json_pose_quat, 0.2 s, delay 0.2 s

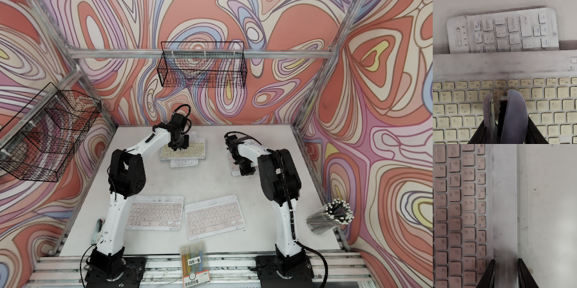R 401 -237 20, 9 -43 -90, -99 -9 -6, 26. L 550 125 51, 43 -1 -90, -1 -100 1, 36. Camera -53 -58 797, 63 -1 -78, -1 -100 0
{"right": {"position": [0.401, -0.237, 0.020], "rotation": [0.130, 0.714, -0.664, 0.182], "gripper": 0.026}, "left": {"position": [0.550, 0.125, 0.051], "rotation": [0.004, 0.976, -0.002, 0.219], "gripper": 0.036}}

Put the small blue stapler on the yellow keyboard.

{"right": {"position": [0.400, -0.236, 0.015], "rotation": [0.131, 0.715, -0.663, 0.181], "gripper": 0.019}, "left": {"position": [0.549, 0.125, 0.033], "rotation": [0.002, 0.976, -0.001, 0.218], "gripper": 0.028}}
